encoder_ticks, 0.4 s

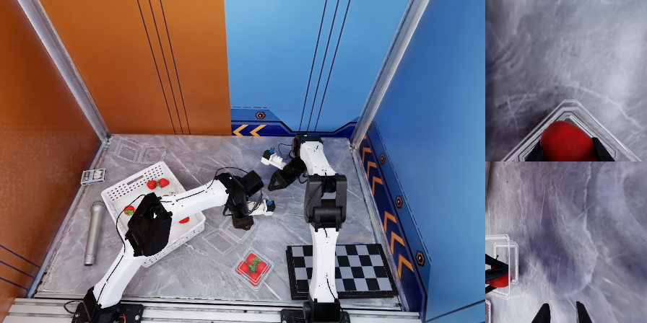R joints 3 136 117 -79 -36 -48, 432 -193 79, -11 58 -81, 72 -51 -47, 22. L joints -50 137 117 -60 9 28, 305 -98 32, -1 -22 -98, -98 -17 5, 37. Camera -141 -108 920, 64 3 -77, 3 -100 -1
2077,3591,3383,1151,1636,1503,22,1483,3612,3384,1360,2146,2370,37

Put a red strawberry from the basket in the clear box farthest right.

2077,3591,3383,1151,1636,1503,22,1483,3612,3392,1355,2146,2370,52
